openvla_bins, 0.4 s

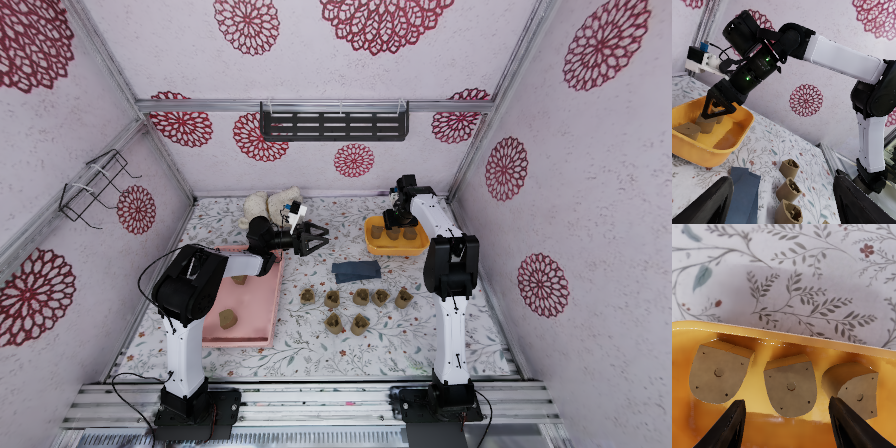R 222 4 940, -5 34 94, 99 -11 9, 59. L -35 38 759, 100 -8 -1, 1 33 -95, 71. Camera 799, 0 -64 -77

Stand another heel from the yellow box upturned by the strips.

130 146 148 127 133 130 175 128 128 128 128 128 128 209
